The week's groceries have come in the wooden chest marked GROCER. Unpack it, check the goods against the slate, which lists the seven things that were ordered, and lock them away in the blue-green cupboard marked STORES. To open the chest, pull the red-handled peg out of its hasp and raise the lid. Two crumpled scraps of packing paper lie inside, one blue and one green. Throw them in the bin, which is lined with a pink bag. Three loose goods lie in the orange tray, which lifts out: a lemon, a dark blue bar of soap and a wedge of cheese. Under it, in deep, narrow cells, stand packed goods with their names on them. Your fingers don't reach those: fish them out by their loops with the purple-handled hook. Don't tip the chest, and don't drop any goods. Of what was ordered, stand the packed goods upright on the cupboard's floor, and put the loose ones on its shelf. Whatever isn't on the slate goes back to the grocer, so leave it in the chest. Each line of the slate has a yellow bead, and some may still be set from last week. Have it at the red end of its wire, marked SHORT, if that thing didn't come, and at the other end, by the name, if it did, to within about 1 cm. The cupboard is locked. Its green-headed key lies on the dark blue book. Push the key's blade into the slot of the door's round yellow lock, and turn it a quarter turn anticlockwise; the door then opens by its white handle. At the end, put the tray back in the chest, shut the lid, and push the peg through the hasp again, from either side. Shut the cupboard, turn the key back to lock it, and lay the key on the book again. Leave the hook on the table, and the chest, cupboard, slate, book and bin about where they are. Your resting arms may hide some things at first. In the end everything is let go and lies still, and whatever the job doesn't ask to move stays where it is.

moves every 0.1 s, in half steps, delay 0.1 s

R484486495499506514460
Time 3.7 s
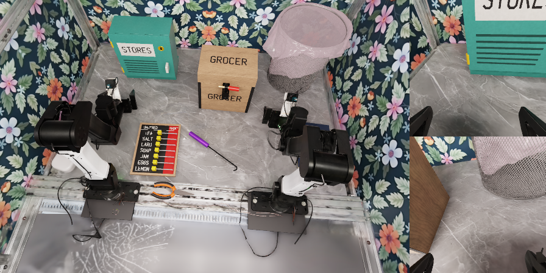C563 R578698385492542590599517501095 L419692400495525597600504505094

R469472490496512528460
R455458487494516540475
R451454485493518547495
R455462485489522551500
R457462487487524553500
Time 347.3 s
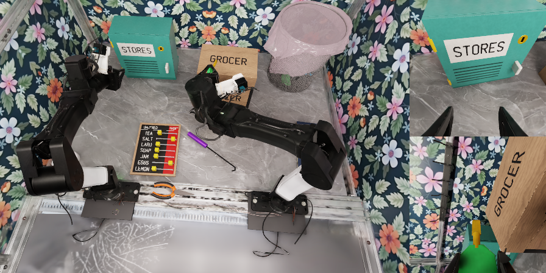C563 R514641384513515598524596483036 L424662401524543587597499474049

R590510501493524480500
R604514502493526476500
R586510501495522480500
R586514497493522480500
R588516495491524479500
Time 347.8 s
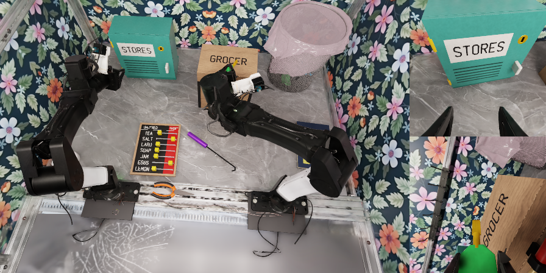C563 R529642385525516596530593477036 L424662401524543587597499474049

R602520496489528477500
R586516495491524481500
R584520491489522481500
R585524489487524479500
R599530486485526477500
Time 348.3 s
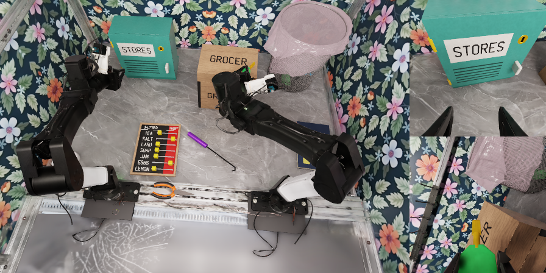C563 R542645385537518591536588468036 L424662401524543587597499474049

R581522489487522481500
R579526485485522479500
R581530483485524479500
R593538480480526475500
R601542476478528475500
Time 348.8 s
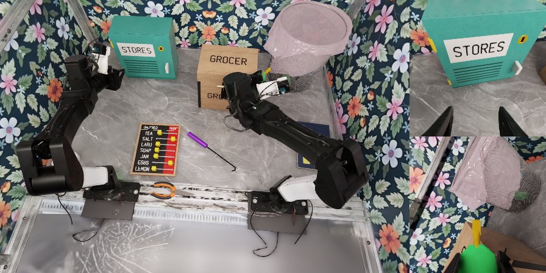C563 R557651384550522584539580455036 L424662401524543587597499474049

R599540474476528475500
R592540472477526477500
R590544468474526476500
R588550465472526476500
R582548465473524478500
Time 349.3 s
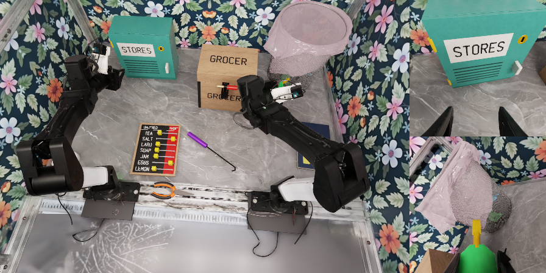C563 R573660381564527572541568439036 L424662401524543587597499474049

R582550461473524480500
R580552459471524480500
R574552459469522482500
R569556456467522482500
R569562454463520482500
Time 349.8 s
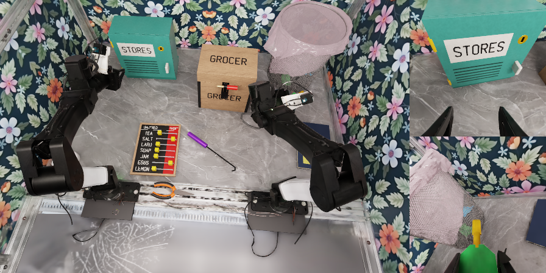C563 R587668375575531559537555425036 L424662401524543587597499474049

R563568454463518484500
R561570452461518484500
R557570452461518486500
R553568453461516488500
R555570449459516490500
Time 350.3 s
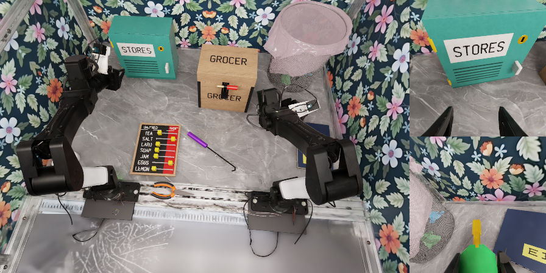C563 R598680368583536543531535412036 L424662401524543587597499474049

R553570449459516490500
R549568451461514492500
R547572451461514492500
R547570451463514492500
R545568455465514492500
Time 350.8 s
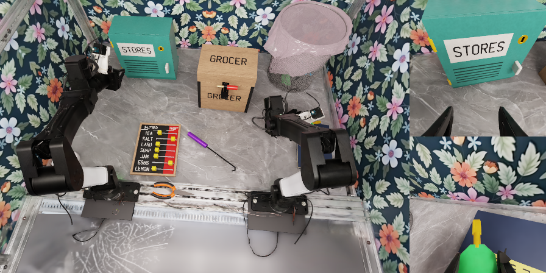C563 R607692360587540527524513404036 L424662401524543587597499474049

R532546468476510495500
R523540477484508495500
R517538481490506497500
R515536481490506497500
R515534481492506496500
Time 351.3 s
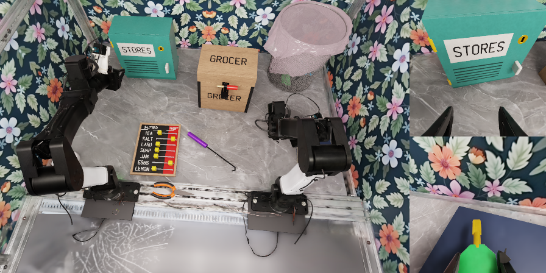C563 R611701356589542519520502402036 L424662401524543587597499474049

R511530485494504496500
R511532485494504496500
R509524483494504496500
R507520486496504496500
R507520486496504496500
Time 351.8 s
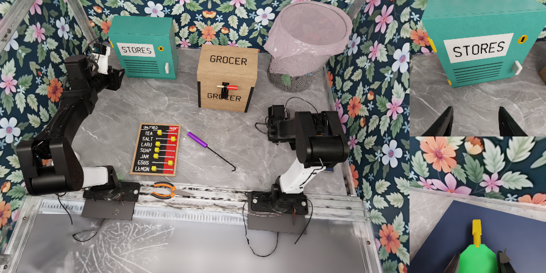C563 R612705357589542518520501402036 L424662401524543587597499474049

R507524484496504496500
R507526484494504496500
R507522484496504496500
R507514486496504496500
R507510484496504496500
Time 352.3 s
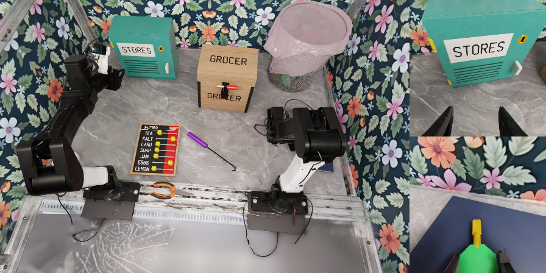C563 R612708357589542519520501402036 L424662401524543587597499474049

R507506484494504496500
R507506484494504496500
R507508482494504496500
R507508482494504496500
R507506484494504496500
R507502488496504496500
